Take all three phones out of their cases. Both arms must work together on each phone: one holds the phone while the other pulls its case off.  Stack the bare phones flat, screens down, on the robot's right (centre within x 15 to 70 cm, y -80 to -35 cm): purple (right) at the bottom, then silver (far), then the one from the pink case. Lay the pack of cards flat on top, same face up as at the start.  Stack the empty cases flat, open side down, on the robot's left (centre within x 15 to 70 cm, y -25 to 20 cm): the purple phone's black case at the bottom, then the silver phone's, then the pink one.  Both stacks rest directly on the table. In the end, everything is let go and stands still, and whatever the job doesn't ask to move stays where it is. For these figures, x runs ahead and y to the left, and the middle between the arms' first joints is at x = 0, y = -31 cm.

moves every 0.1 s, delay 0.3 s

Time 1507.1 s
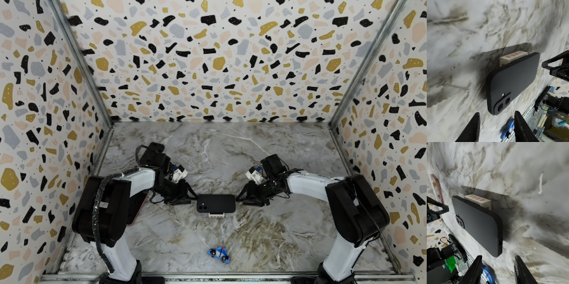C549 R527707356429571500571571499036 L483706355571571500571429501035

hold
hold
hold
hold
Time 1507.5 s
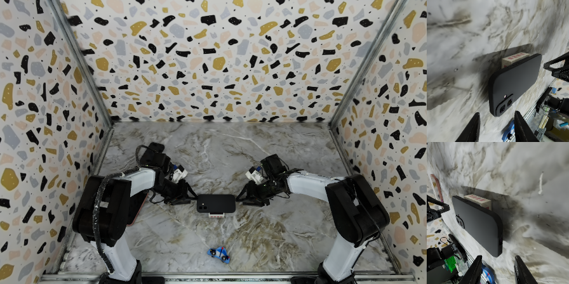C549 R527707356429571500571571499036 L483707356570571501571430501035

hold
R497502501 L503502500
R495504501 L505505500
R493506502 L507508500
R491508503 L508509500
R493508504 L507506501
R494509504 L506505502
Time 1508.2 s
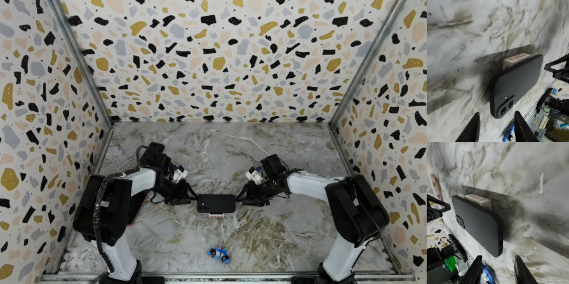C549 R526707356429571500571571499036 L483708356570571501571430501035

R493508505 L506505502
R493507505 L506506502
R492508504 L505504501
R492509505 L503501501
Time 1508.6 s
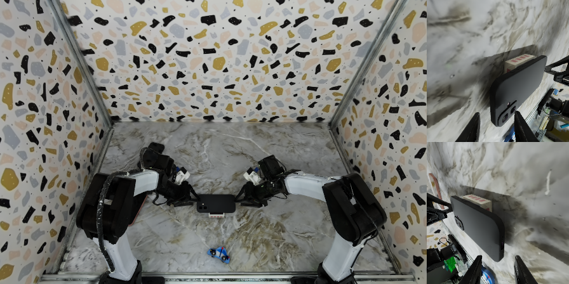C549 R525708356429571499571571499036 L485710356570571500571430502035

R493508505
R494506505
R496504505
R497503505
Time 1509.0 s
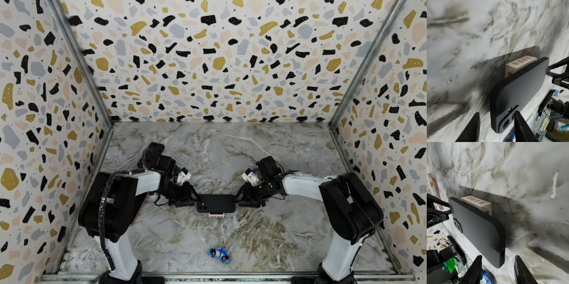C549 R523710356430571499571570499036 L486712356570572500571430502035

R497503504
R497503504
R497503504
R498501503
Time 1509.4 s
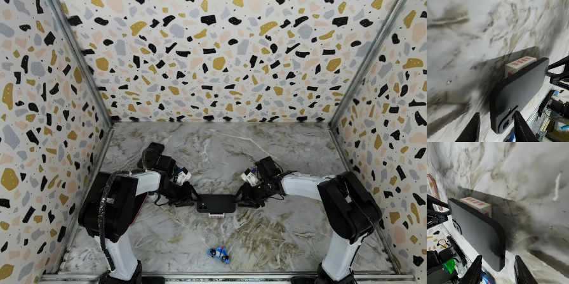C549 R523710356430571499571570498036 L486712356570571501571430502035

R499499503
R499498502
R499498502
R499498502
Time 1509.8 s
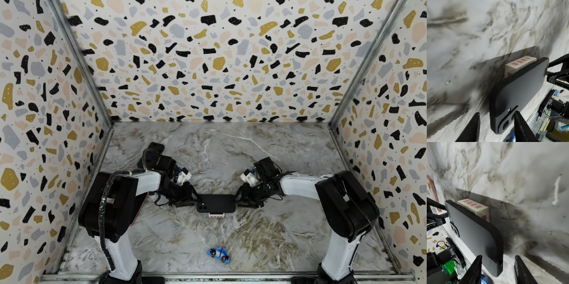C549 R522712356430571500571570498036 L486712356570571501571430501035

R499498501
R499498501
R499498502
R499498501
R500498501
R500499501
hold
R498500500 L502502501
R497502499 L504504501
R497502499 L503504501
R498502500 L502504501
R499503500 L500504501
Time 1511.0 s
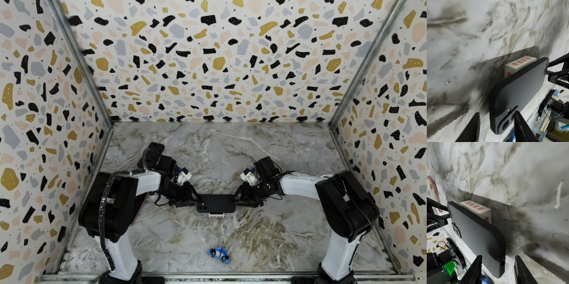C549 R522711357429571500571571499036 L487712356570571501571430501035

R500503501 L499504500
R500502500 L499504500
R500502500 L499504500
L499504500
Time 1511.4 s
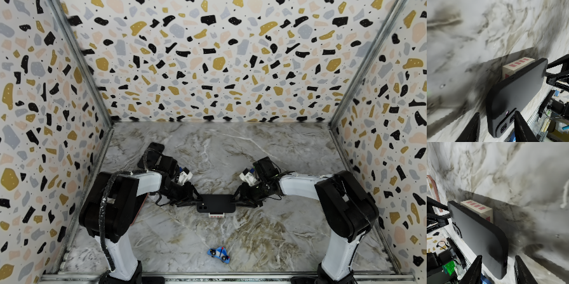C549 R521711357429571500571571499036 L487712356570571501571430500035

L499503500
hold
hold
hold
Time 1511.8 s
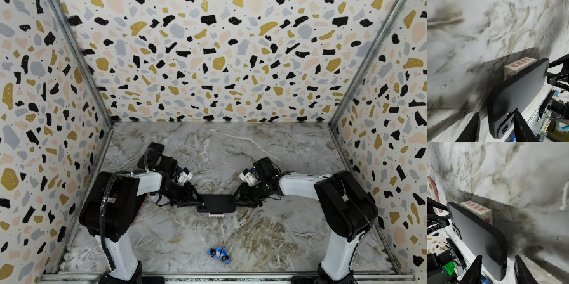C549 R521712357429571500571571499036 L487712356570571501571430501035

hold
R500502498
R500503498
R501503498
R501503498
R502503497
R502503497
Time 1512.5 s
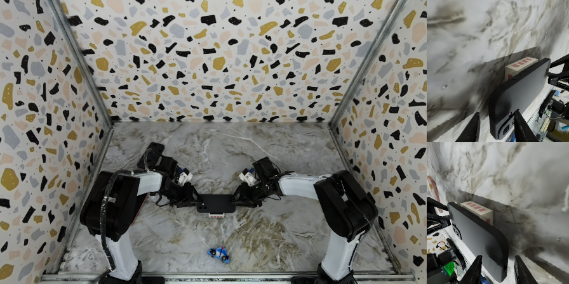C549 R521712357429571501571571499036 L487713356570571500571430501035

R502503497
R502503497
R502503497
R502502497
R501501498
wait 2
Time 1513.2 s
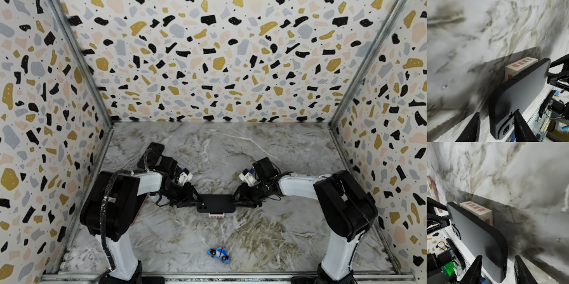C549 R521712357429571500571571499036 L487713356570571500571430501035

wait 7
R500500500500500500495 L500499500500500500495
R500500500500500500495 L500499500500500500495
R500500500500500500495 L500499500500500500495
R500500500500500500495 L500499500500500500495
R500500500500500500495 L500499500500500500495
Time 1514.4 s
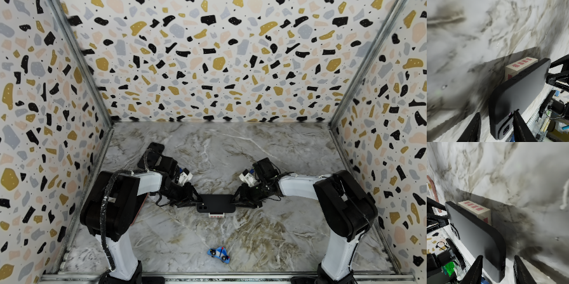C549 R521712356429571500571571499033 L487713356570571500571430501032

R500500500500500500495 L500499500500500500495
R500500500500500500495 L500499500500500500495
R500500500500500500495 L500499500500500500495
R500500500500500500495 L500499500500500500495
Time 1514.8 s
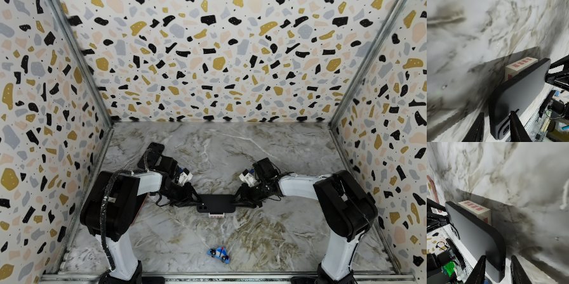C549 R521712356429571500571571499027 L487713356570571500571430501025

R500500500500500500495 L500499500500500500495
R500500500500500500495 L500499501500500500495
R500500500500500500495 L500499501500500500495
R500500500500500500495 L500499501500501499495
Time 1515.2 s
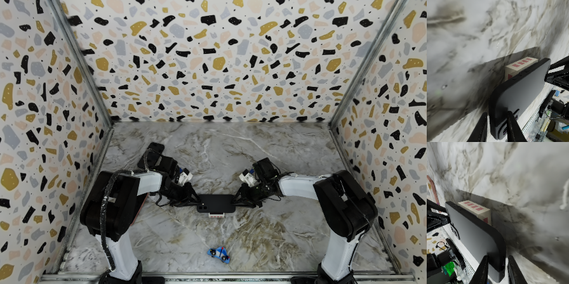C549 R521712356429571500571571499020 L487713356570571500571430501018

R501500500500500500495 L501499501500501499495
R500500500500500500495 L501499500500501499495
R500500500500500500509 L501499500500501499509
hold
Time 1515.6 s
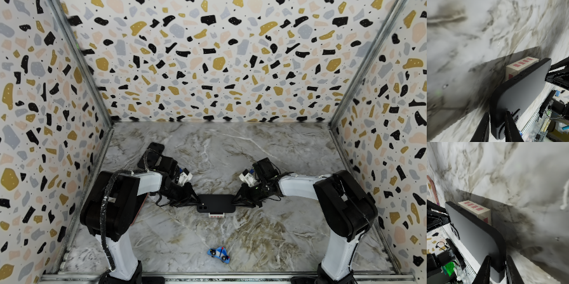C549 R521712356429571500571571499017 L487713356570572500572430501014

hold
hold
hold
hold
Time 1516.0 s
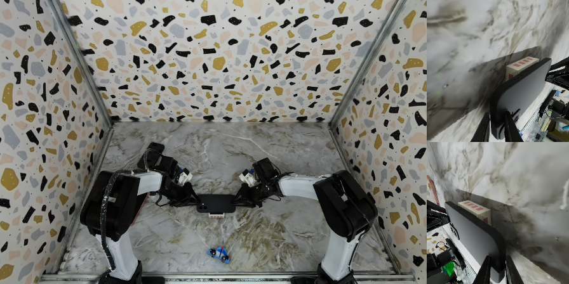C549 R521712356430571500571570499016 L487713356569572500572431501014

R500500500500500500490 L501499500500500499490
hold
R500500500500500500486 L502499500500500499488
R500501500500500500488 L501500501500499500489
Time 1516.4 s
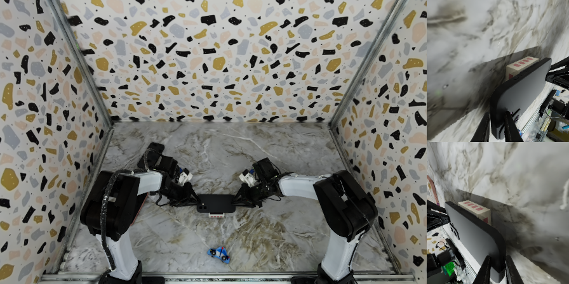C549 R521712356429571500571571499016 L487713356570572500572430501013

R500501500500500500488 L501500501500499500489
R500501500500500500488 L501500501500499500490
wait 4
R500500500500500498490 L501499501500499501490
R500500500500500497490 L501499500500499503490
R500499500500500495490 L501498501500499504490
R500499500500500494490 L501498501500500506490
R500499500500500494490 L501498501500500506490
R500499500500500495490 L500498500501500505490
R499499499500500495490 L500498500501500504490
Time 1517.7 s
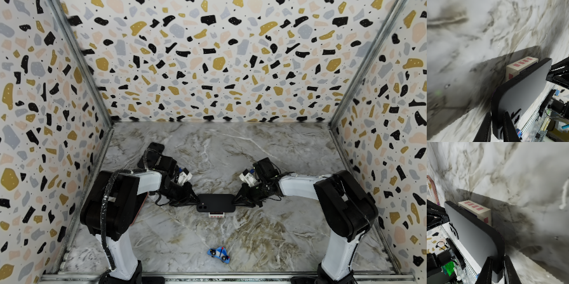C549 R521712356430571500571570499013 L487713356570572500572430501011

R499499499500500496490 L500498500501500504490
R499499499500500496490 L500498500501500504490
R499499499500500497490 L500498500501501503490
R499499499 L500498500502501503490
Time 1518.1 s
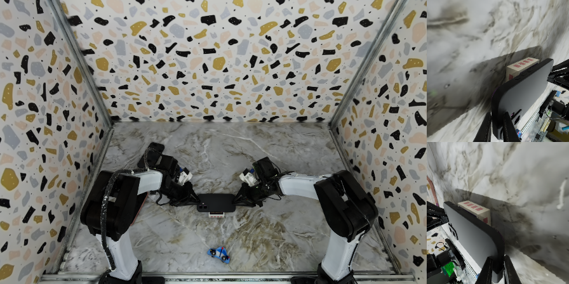C549 R521712357431572500572569498013 L487712356568573500573432502010

L500499500502501502490
R499499499 L500499500502501502490
R499499499 L500498500502501502490
R499499499
